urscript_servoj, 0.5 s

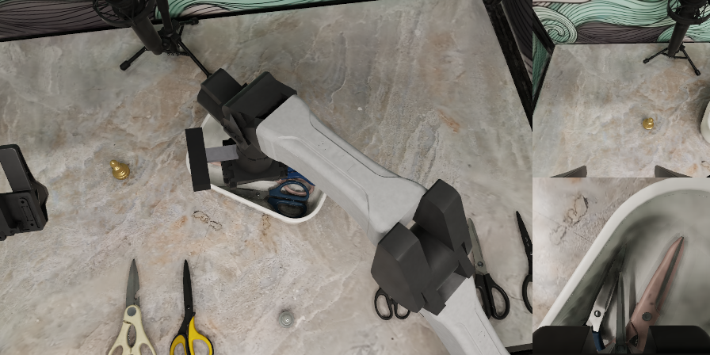R joints 36 142 131 -76 -5 -56, 388 -45 30, -2 9 -100, 100 5 -2, 11. L joints -1 72 70 -40 -1 0, 336 302 215, 74 1 -67, 0 -100 -1, 74. Camera 139 6 735, 33 -5 -94, -14 -99 0
servoj([0.6342, 2.4866, 2.2793, -1.3265, -0.0892, -0.9829]) # right
rq_move(216) # right
servoj([-0.0101, 1.2534, 1.2252, -0.7047, -0.0146, -0.0002]) # left
rq_move(0) # left

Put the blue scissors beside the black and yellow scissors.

servoj([0.6554, 2.2744, 2.3045, -1.3340, -0.0702, -0.9318]) # right
rq_move(255) # right
